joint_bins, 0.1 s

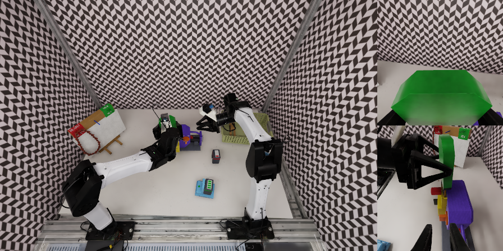R joints 8 115 107 -65 -65 -72, 403 -93 241, -1 91 -41, 100 1 0, 24. L joints -48 96 65 12 -53 -18, 409 59 245, 97 11 -21, 13 -99 5, 80. Camera -111 -40 878, 63 0 -78, -1 -100 0

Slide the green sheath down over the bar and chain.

128 128 128 128 128 128 65 128 129 128 130 128 128 187
